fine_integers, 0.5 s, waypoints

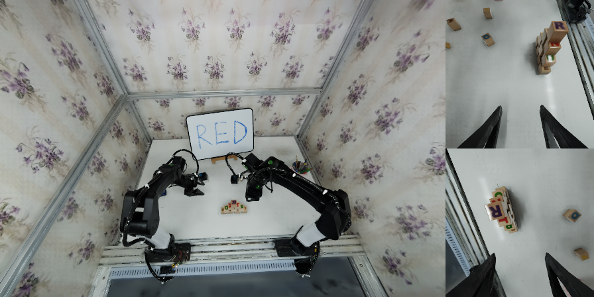R 216 -86 163, 3 23 -97, 97 -23 -2, 69. L 268 148 117, -1 -70 -71, -100 0 1, 52. Camera -141 53 910, 66 -2 -76, -4 -100 0
21555,-8588,16287,-23354,-18326,-2493,6912,26798,14755,11658,17695,-17560,7093,5159

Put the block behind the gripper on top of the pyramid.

22238,-11255,16392,-24120,-17502,-2857,6978,26806,14745,11663,17678,-17559,7115,5150
